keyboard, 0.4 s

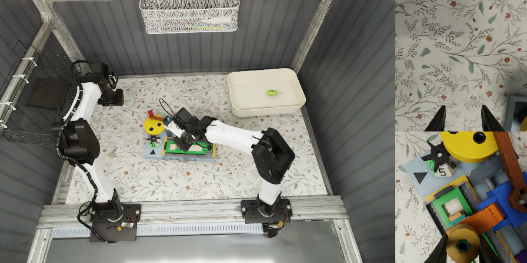R -95 847 448, -42 87 27, 55 0 84, 37. L -387 813 632, -1 93 36, 100 0 2, 38. Camera 959, -2 86 50, 100 3 0

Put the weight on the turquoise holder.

R> a1 f6 j1 x37
